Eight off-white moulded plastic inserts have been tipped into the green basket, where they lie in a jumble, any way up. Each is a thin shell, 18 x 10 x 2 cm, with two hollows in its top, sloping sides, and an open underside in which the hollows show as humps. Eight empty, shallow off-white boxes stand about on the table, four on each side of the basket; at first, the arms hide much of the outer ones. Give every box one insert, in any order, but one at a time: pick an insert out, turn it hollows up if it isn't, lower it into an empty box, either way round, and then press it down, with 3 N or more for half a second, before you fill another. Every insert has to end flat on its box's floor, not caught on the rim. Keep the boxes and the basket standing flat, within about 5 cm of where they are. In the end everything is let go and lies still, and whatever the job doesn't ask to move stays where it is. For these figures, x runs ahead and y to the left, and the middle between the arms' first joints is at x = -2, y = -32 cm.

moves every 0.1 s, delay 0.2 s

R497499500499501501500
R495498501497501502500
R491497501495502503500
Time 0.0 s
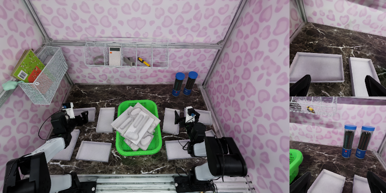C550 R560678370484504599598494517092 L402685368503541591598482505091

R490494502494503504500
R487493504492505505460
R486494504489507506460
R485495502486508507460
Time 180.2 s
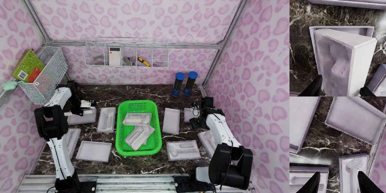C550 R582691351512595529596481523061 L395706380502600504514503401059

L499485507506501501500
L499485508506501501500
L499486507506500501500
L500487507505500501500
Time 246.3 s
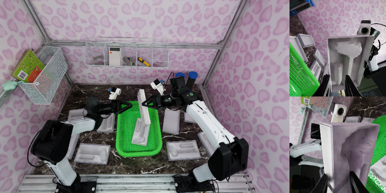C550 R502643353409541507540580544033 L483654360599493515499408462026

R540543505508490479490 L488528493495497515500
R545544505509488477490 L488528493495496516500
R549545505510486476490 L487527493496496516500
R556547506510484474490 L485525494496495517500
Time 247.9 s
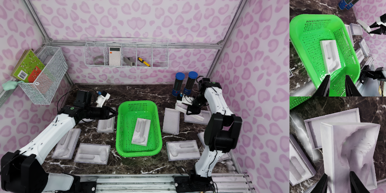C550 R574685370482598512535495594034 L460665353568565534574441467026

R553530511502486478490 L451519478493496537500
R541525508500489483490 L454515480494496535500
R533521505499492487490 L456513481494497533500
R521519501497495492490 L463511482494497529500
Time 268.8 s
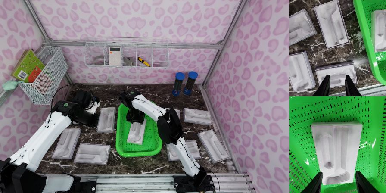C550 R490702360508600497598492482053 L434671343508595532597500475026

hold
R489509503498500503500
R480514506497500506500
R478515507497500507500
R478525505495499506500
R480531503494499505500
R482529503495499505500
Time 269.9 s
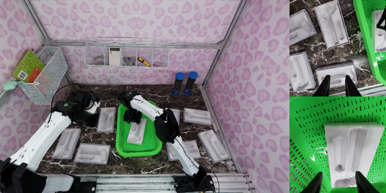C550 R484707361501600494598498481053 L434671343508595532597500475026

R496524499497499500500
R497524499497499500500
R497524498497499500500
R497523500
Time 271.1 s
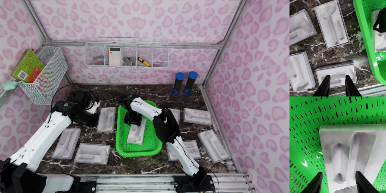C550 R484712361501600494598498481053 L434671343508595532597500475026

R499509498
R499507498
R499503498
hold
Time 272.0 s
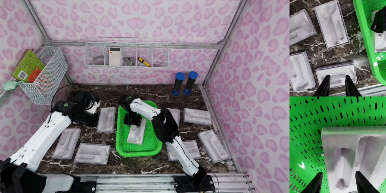C550 R483715361501600493598498482053 L434671343508595532597500475026

R500499500500500500461
R500499500500500500461
R501499500500500500462
hold
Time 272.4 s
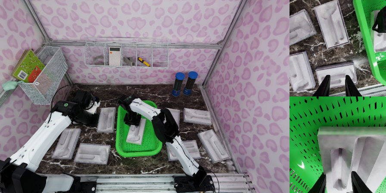C550 R483715361501600493598498482039 L434671343508595532597500475026

R500495500
R500492500
R500485500
R500479500
R500483500
R502489499
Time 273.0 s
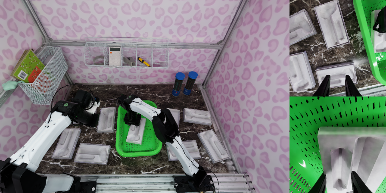C550 R483712361500600493598499482039 L434671343508595532597500475026

R502494498
R502495499
R501495500
R500495500
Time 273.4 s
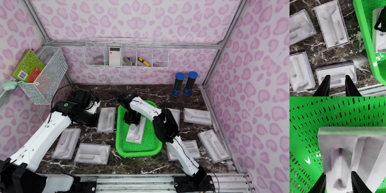C550 R483711361501600492598498482039 L434671343508595532597500475026

R500495501
R500496501
R500497501
R500498500
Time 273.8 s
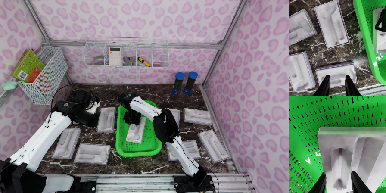C550 R483710361501600492598498482039 L434671343508595532597500475026

R500498500
R500498501
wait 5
R501493500
R502487500500500502490
R505475500500500503490
R507464499501500505490
R511447500502500507490
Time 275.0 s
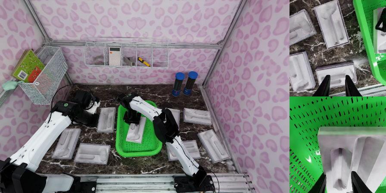C550 R483709360501600491599498483039 L434671343508595532597500475026

R517435502503501509490
R529430506503501511490
R539431508503501512490
R553453517500501510490
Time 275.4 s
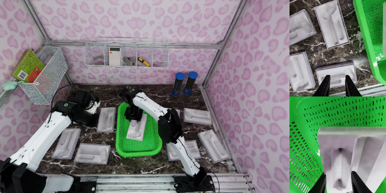C550 R487693361493600494598506483039 L434671343508595532597500475026

R562475525498500509490
R568500526495499506490
R569515524493498505490
R568518516493496505490
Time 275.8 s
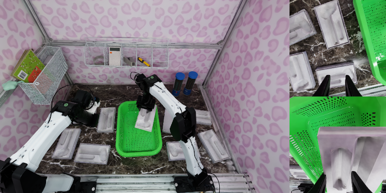C550 R506680371483598496596516478039 L434671343508595532597500475026

R566515512494495506490
R561520506494495506490
R555523503494495506490
R538531500494495505490
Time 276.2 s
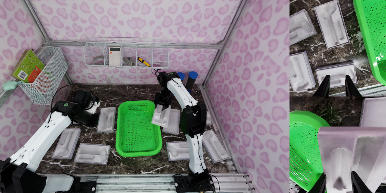C550 R530685377479597489595518475039 L434671343508595532597500475026

R523535501495495504490
R510535501496496503490
R505535502497497503490
R501526502498498503490
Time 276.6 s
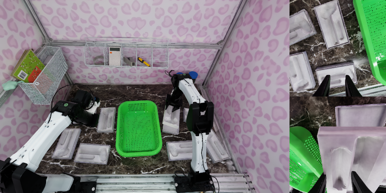C550 R542692377477596484595519477039 L434671343508595532597500475026

R501518503
R501514503499500502491
R501513501
R501513501
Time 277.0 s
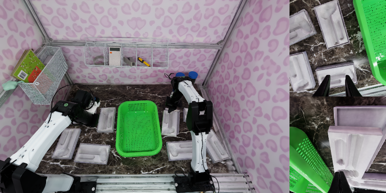C550 R541695377476596483596520479000 L434671343508595532597500475026

R500500500500500500500
R500500500
R500498500
R500498500
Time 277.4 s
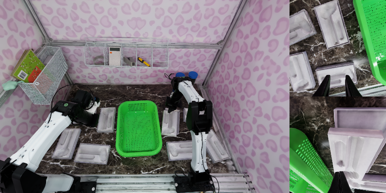C550 R542696378476595483596521479000 L434671343508595532597500475026

R503500498502500501540
R505501497503500503540
R511503495506500506534
R514497497510500508510
R518494498515500511505
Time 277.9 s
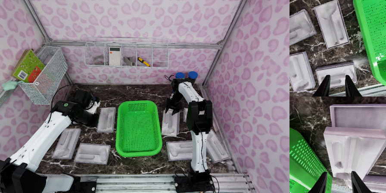C550 R543701375474595480595521478043 L434671343508595532597500475026

R519494501519500513500
R518497501519499513500
R516498504519499513500
R510496507517498511500
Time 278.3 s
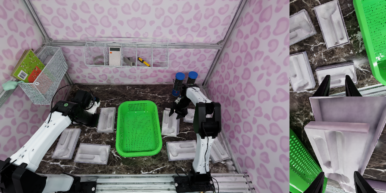C550 R551703371464593489592533477048 L434671343508595532597500475026

R506494507516497509500
R501491508513497506500
R498489507510498504500
R497488507508498502500
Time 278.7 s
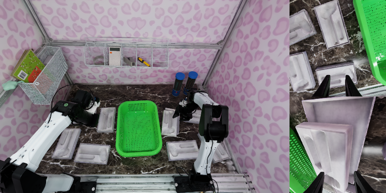C550 R555705370456590498588543481048 L434671343508595532597500475026

R498488505506499502500
R498488503505500501500
R498489503504500501500
R499490502504500501500
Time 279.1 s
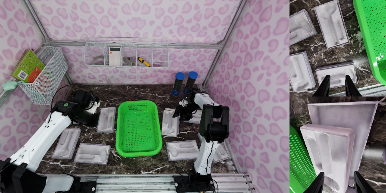C550 R555705371455589500588545484048 L434671343508595532597500475026

R499494502
hold
hold
hold
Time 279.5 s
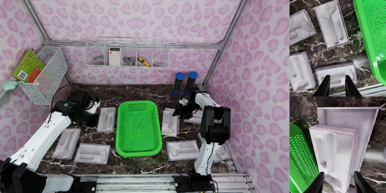C550 R554702372454589504587546486048 L434671343508595532597500475026

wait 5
R499509499
R498515498501501501500
R498514498
R498513502502501502500
R498509506504502501500
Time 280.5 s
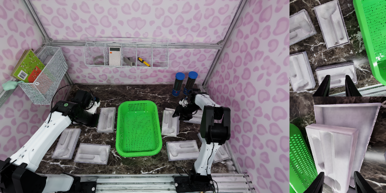C550 R554706370453588502587547485048 L434671343508595532597500475026

R498510506504502501500
R498510504503502502500
R497507505503502502500
R496506506503502503500
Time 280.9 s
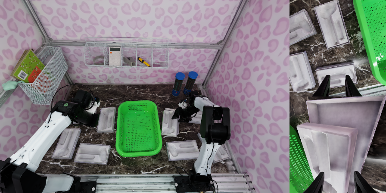C550 R553709370452588505587548486048 L434671343508595532597500475026

R496506506503503503500
R496506507503503503500
R497505506502503502500
R498502506502502501500
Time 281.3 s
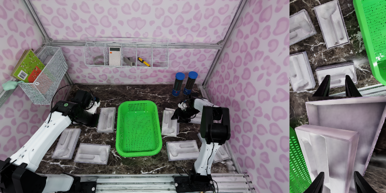C550 R553711371450586508585550487048 L434671343508595532597500475026

R499501504
R499501502
hold
hold
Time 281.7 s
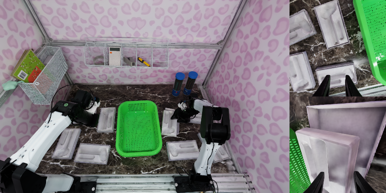C550 R552712372450586510585551488048 L434671343508595532597500475026

hold
hold
hold
hold
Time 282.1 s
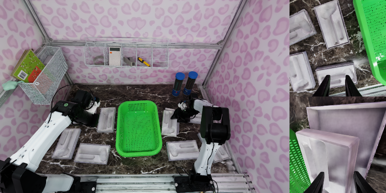C550 R552712372450586511585551487048 L434671343508595532597500475026

R499501500500500503500
R498502500501500505500
R499502500500500505500
R500502500500500503500
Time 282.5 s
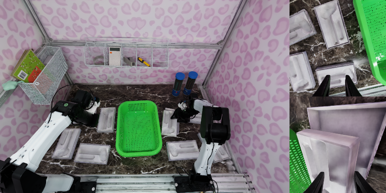C550 R552711372448585511584553486048 L434671343508595532597500475026

R501502501500500502460
R500503500500499501460
R501503500500499500466
R501503500500499500467
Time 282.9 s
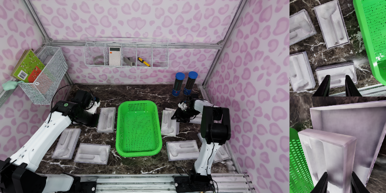C550 R552711372446583512582555486034 L434671343508595532597500475026

R501503500500499500467
R501503500
R500503500
hold
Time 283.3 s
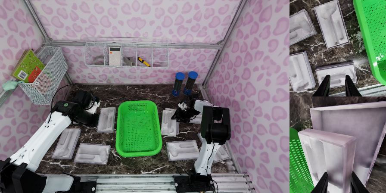C550 R552711372445583512582556486034 L434671343508595532597500475026

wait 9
R502498500499500498490
R502494501498500497490
R503487502497500495490
R505480502495501493490
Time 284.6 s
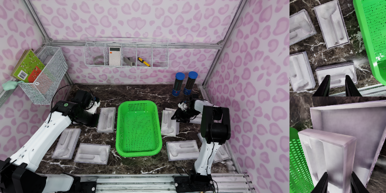C550 R552711372445583511582556487033 L434671343508595532597500475026

R507476502491501489490
R506474501487501487490
R507477499483502484490
R508480494480503482490
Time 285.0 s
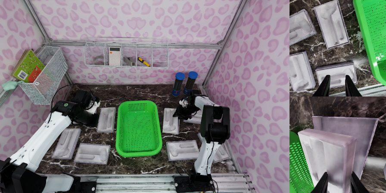C550 R555706377455589509588545487034 L434671343508595532597500475026

R509484488480504483490
R508486485482504485490
R507488483484504489490
R505489485487504492490
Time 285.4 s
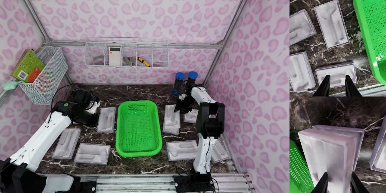C550 R557701381472596498595527483033 L434671343508595532597500475026

R502491487490504495490
R499493487493504498490
R497493489495504500490
R496493491496503501490
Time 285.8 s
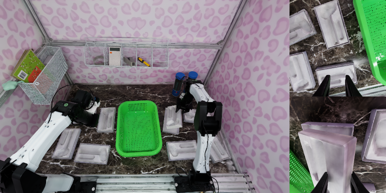C550 R560700379480597491596518480033 L434671343508595532597500475026

R496493492496503501490
R496493494497502501490
R497494497
R497496499
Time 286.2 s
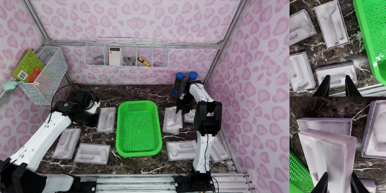C550 R559700377480597488596517478033 L434671343508595532597500475026

R498497500
R499497501
R499497502
R499498502
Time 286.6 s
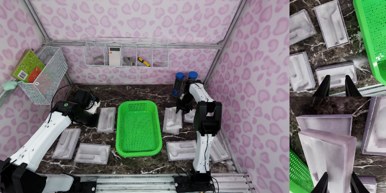C550 R559699376479597487596517477033 L434671343508595532597500475026

R499498501
hold
hold
R499503503502500501490
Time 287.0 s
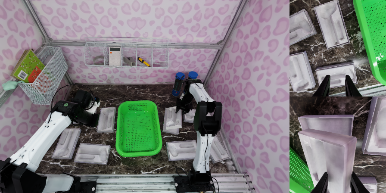C550 R559699377479597487596518477033 L434671343508595532597500475026

R498507505503500501490
R497511507504500502490
R497515506504500502490
R497515506504500502490
R497513507504500502490
R497509506504500502490
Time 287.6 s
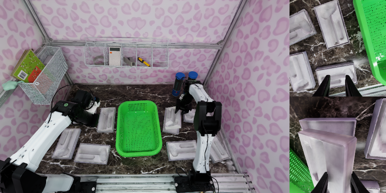C550 R558702378477597489595520477033 L434671343508595532597500475026

R497508507504500502490
R497509507504500502490
R496508508505500503490
R497508506504500502490
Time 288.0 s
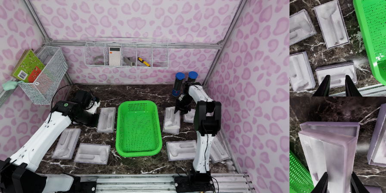C550 R557704380475597492595523478033 L434671343508595532597500475026

R498506504503500502490
R499504503
R499503502
R500503501
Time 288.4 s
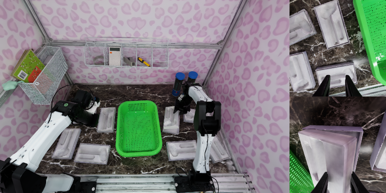C550 R556705381473596495594525478033 L434671343508595532597500475026

R500503501
hold
hold
hold
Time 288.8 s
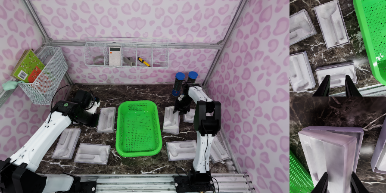C550 R556706381473596495594526478033 L434671343508595532597500475026

hold
hold
hold
hold
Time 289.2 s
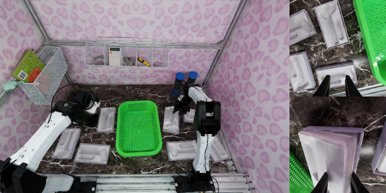C550 R556706381473596496594526479033 L434671343508595532597500475026

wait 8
R500501501
R499503502501500500490
R499506503502500500490
R499509503
R499507503
R498505504502501501490
R498504503
R498505502503501501490
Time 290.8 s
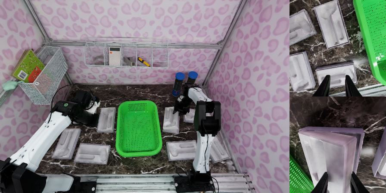C550 R556708381473596497594526479033 L434671343508595532597500475026

R499504501504501500490
R499505499505501500490
R500504499505501499490
R500504500505500499490
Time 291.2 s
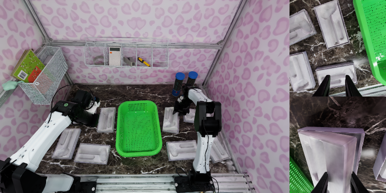C550 R556709381472596500594527479033 L434671343508595532597500475026

R500504501505500498490
R501504503504500498490
R501503503503500498490
R501502504
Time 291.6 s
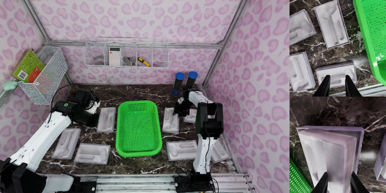C550 R556710379472596504594528480033 L434671343508595532597500475026

R501502503
R500502502
R500502502
hold
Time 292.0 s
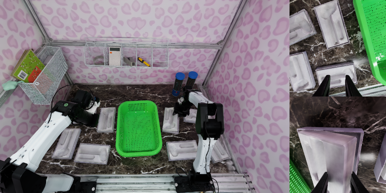C550 R556710380473596505594528481033 L434671343508595532597500475026

hold
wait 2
R500500500500500500523
R500499500500500500523
R500499500500500500521
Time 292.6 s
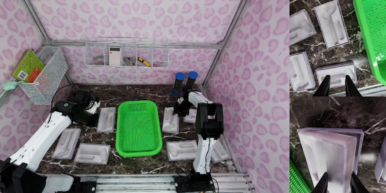C550 R556710380473596506594528481035 L434671343508595532597500475026

hold
hold
hold
R497500500500500501468
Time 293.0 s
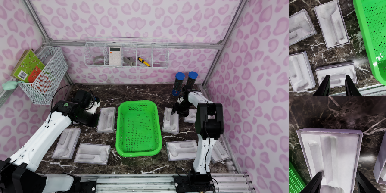C550 R556710380474596506594527481055 L434671343508595532597500475026

R494500501500500501468
R494504501500500500483
R495508502
R498511501
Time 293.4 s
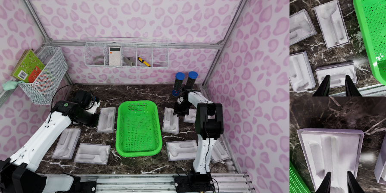C550 R555710381474596506594527481024 L434671343508595532597500475026

R500510500
R501512500
R501513500
R501516500
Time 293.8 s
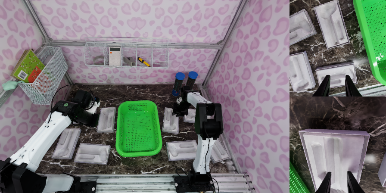C550 R554711381474596507594527481024 L434671343508595532597500475026

R501517499499500500500
R501515499
R501514498
R501513498
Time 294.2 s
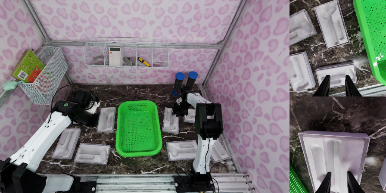C550 R554712382474596509594527482024 L434671343508595532597500475026

R501512497
R501512497
R501512497
R501512497
R501512497
R501512497
R501512497
R501512497
R501511497
R501512497
R501512497
R501512497
R501511497
R501512497
R500512497
R501512497
R501512497
R500501499499500500500 L500500500500500500540
R500491501 L500500500500500500540
R501481501 L500500500500500500540
